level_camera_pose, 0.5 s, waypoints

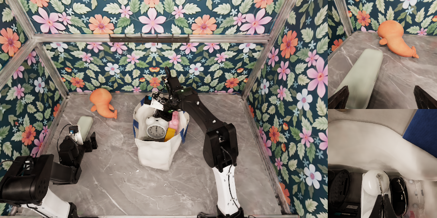R -36 733 566, -59 79 16, 13 -10 99, 3. L -392 806 499, -10 29 95, 99 0 11, 92. Camera 900, 0 77 64, 100 0 0
R491683391441579516513490599003 L402702375490529595599500511092

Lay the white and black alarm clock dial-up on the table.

R503653389428563529539503592000
